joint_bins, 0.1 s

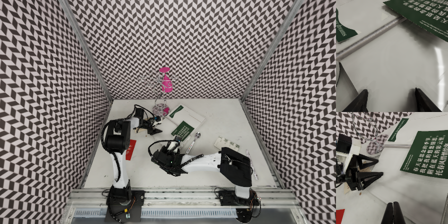R joints 72 111 69 -11 59 77, 269 67 110, 91 3 -42, -16 -89 -43, 0. L joints -5 123 76 -19 53 67, 434 134 32, 17 -81 -56, -98 -16 -8, 63. Camera -108 61 881, 63 1 -78, 0 -100 -1

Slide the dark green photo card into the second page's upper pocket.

128 133 136 117 128 121 0 128 128 128 128 128 128 177
